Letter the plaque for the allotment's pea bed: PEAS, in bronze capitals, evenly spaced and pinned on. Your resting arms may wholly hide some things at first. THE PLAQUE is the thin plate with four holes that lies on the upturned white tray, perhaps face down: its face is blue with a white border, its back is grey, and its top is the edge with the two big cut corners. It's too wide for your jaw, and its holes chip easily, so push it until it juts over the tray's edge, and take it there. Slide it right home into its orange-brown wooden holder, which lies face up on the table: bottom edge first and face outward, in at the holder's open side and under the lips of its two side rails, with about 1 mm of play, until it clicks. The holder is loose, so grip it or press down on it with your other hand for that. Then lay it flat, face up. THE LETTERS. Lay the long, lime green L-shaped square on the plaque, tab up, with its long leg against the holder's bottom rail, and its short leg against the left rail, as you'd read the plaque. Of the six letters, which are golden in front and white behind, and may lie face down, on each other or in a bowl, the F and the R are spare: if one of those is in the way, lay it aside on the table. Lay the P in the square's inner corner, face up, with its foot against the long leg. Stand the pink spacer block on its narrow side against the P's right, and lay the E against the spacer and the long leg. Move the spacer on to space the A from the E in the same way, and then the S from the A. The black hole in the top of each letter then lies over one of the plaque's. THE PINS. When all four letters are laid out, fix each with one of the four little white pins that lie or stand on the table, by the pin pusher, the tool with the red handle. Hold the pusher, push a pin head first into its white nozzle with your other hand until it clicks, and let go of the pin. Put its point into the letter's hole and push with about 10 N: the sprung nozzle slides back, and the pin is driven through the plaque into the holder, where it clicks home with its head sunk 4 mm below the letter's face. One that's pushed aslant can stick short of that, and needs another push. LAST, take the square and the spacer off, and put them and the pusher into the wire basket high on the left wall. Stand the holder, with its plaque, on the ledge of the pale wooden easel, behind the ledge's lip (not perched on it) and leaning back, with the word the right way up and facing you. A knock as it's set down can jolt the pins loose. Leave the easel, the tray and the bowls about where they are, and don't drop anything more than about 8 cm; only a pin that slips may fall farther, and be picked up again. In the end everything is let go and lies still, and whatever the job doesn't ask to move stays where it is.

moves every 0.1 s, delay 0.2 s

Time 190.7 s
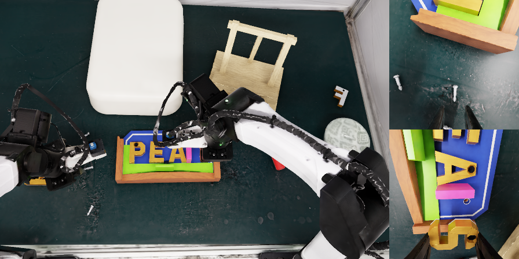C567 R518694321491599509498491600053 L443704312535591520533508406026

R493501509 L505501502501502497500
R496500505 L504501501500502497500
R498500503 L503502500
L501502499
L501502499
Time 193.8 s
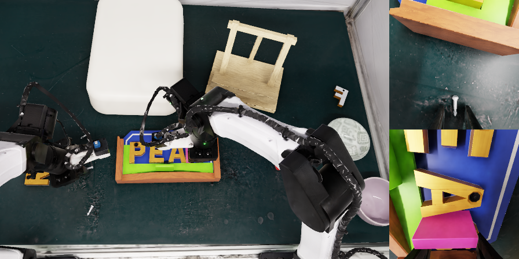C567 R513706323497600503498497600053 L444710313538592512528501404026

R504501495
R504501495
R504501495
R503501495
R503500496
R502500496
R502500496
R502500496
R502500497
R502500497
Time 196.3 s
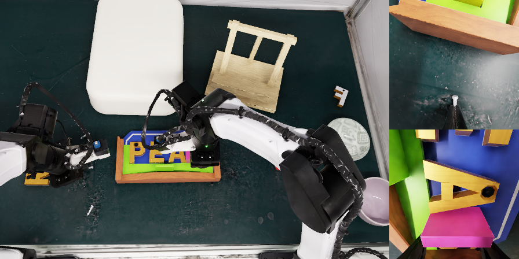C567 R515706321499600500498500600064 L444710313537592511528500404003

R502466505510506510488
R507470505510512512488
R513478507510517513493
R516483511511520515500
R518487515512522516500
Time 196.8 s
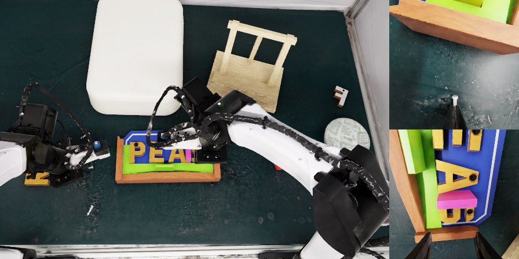C567 R516696319490599509503491600053 L444710313537592511528500404003

R518488517512522517500
R517489519513522518500
R518489520514521518500
R518490520515521518500
R519490521515521518500
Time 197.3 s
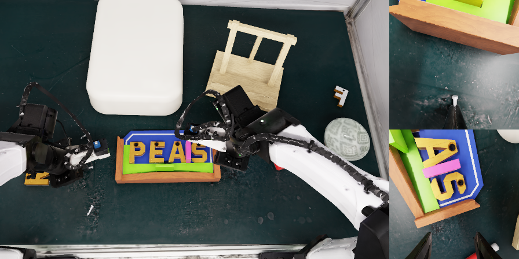C567 R526693319481596520527486595052 L444710313537592511528500404003

R519490522515521518500
R520490523516521518500
R521491522516521518500
R522491522516520518500
R522491523517520517500
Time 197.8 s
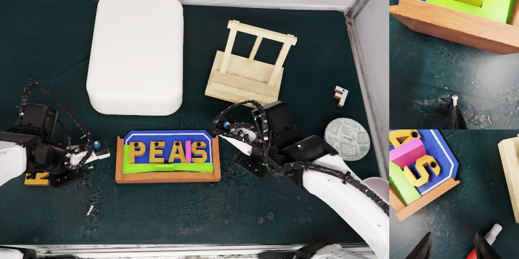C567 R538693321472588538556483581052 L444710313537592511528500404003

R522490523517520517500
R522491523518520517500
R523491523518520517500
R523492523519520517500
R522491523519519516500
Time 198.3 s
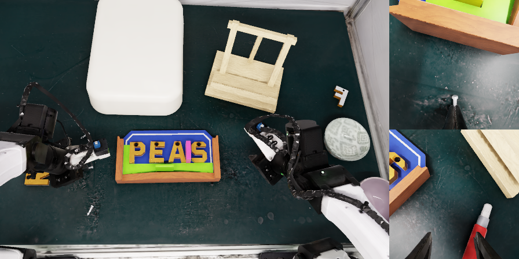C567 R550696322471579554578487562052 L444710313537592511528500404003

R514487523517514512500
R512485524517512511500
R511485523517512510500
R514490520515513510500
R511489518513510508500
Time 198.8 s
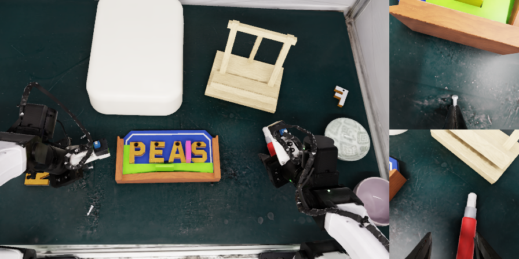C567 R556699324472570566589493545052 L444710313537592511528500404003

R509488519513509507500
R507488518513508506500
R507492516512508505500
R508492515512508505500
R509491516513509505500
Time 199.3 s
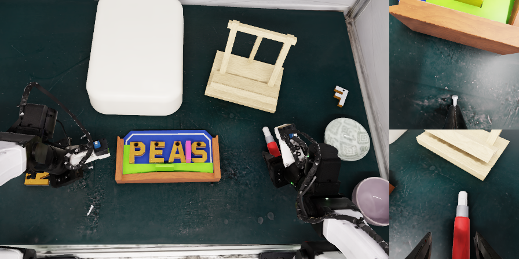C567 R560702325475564573594499534052 L444710313537592511528500404003

R509488517513508504500
R508484517512507502500
R508481518512506501500
R507482516511505500500
R507484514509504500500
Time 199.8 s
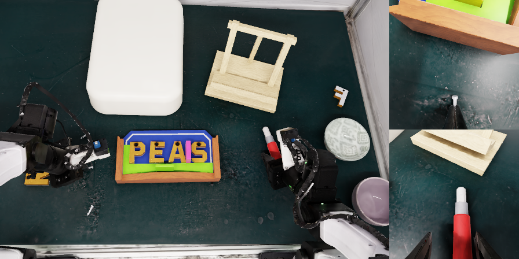C567 R560705325475561575596503530052 L444710313537592511528500404003

R507486512508504500500
R506488510507503500500
R504490508506502500500
R502493506504501500500
R501496503
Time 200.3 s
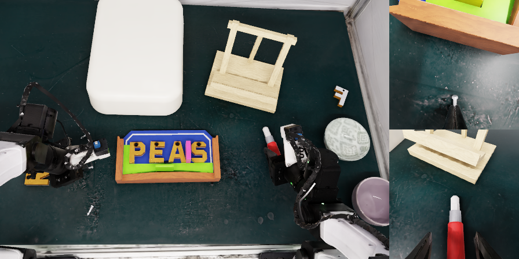C567 R562702328478556580596501526052 L444710313537592511528500404003

hold
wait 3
R499505500498500499500
R500510500495499499500
R499514500493499499500
R499514502493499498500
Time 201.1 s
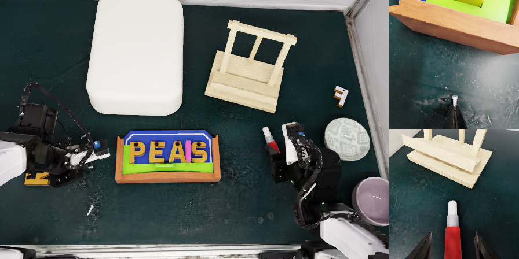C567 R562701329478555581597501526052 L444710313537592511528500404003

R499511504495498498500
R499510506495498498500
R498507506496498498500
R498504507498498498500
R498500507499497498500
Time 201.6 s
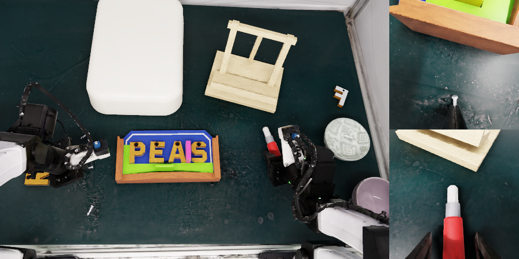C567 R563709328479564574597503525052 L444710313537592511528500404003

R498499505500497498500
R498498504
R498499503
R498499503
R498499503
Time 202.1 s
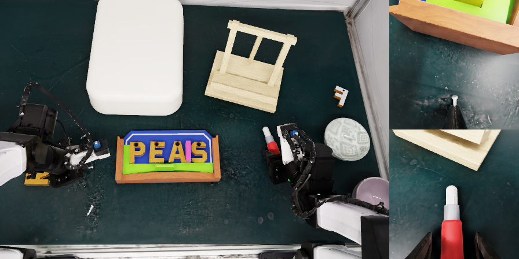C567 R563710329479565573597502525052 L444710313537592511528500404003

R498499502500498499460
R498501500499499500460
R498502499499499500467
R499502499499500500479
R499502499499500500479
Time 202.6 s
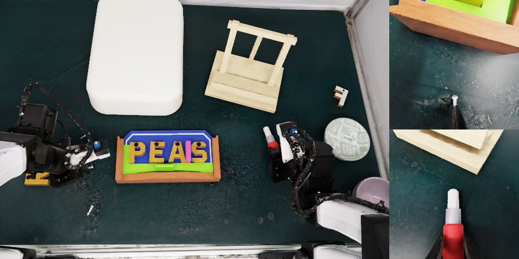C567 R562709330479565573596501527022 L444710313537592511528500404003

R500502498499500500479
R500502498
R500502498
R500502498
R500502498
R500495498502501501490 L500496500502500500498
R500488499505501502490 L500493500503499499498
R500478498510502502490 L500485500506498499498
R500468499515502503490 L500479499509497498498
R493471498507502507490 L505470498511500494498
R487478496496502510490 L511466498511504490498
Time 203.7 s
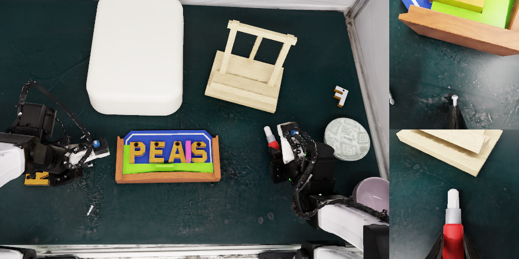C567 R562706329479562576596500526022 L444707314538591516529504404003

R487489496493501509490 L511476497507504490498
R482488493488502510490 L520479498507508488498
R476487489485502512490 L528480501509510486498
R469480486482502514490 L536477505512512483498
R468477485481504514490 L542475509515514481498
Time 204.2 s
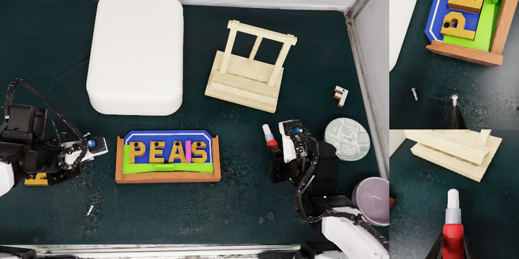C567 R558700327475564573596509525022 L447697314545585525527514405003

R466479481479505514490 L544477511516514481498
R466481478477505514490 L544478512516514481498
R478487484483506511490 L533484509512510485498
R478485485484506511490 L532485510511510485498
R473484483482505511490 L534485509512511484498
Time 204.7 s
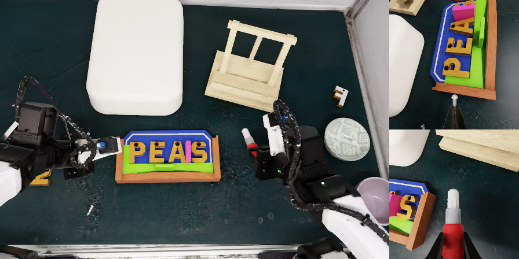C567 R544692322464575556593529522022 L461691317563572529515525404003

R475484487486504510490 L529487507510510486498
R472478489486504511490 L531485507511511486498
R470478487484504512490 L533483508512512485498
R474481489487503511490 L528486506510510487498
R471478489486503512490 L529484506511511486498
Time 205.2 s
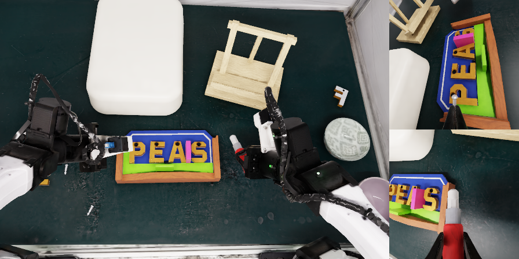C567 R536688316459581541591540511022 L471688321575560528507534406003

R469477487484504513490 L531481508512512485498
R472480490487503511490 L526483506511511487498
R469476490486503512490 L528482506512513486498
R468474488484503513490 L530477508514514484498
R473477491487502511490 L525479507512512486498
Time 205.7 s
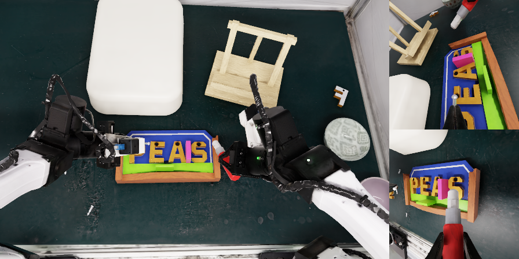C567 R525682312451583527586551501022 L480687322584549522500541409003

R471475492486502512490 L525479505513513486498
R472475492485502511490 L524479504514513486498
R474477493487501510490 L522481503513512487498
R476476496487502511490 L520483501512512488498
R481478498488502511490 L517483500512512489498
